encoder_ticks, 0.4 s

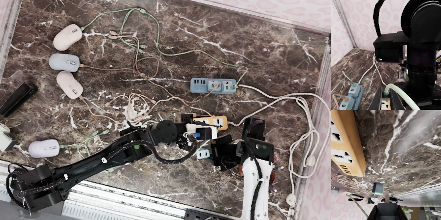R joints -1 97 66 -71 -34 59, 252 -213 106, -17 56 -81, -90 -43 -11, 26. L joints -53 114 86 12 19 8, 323 -201 242, 30 -92 -27, -95 -30 -3, 14. Camera 305 -52 1169, 4 0 -100, 24 -97 1
2039,3147,2802,1243,1666,2719,26,1450,3339,3021,2190,2263,2137,14

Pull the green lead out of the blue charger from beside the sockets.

2134,2919,2656,1332,1785,2653,0,1462,3344,3064,2156,2268,2141,0
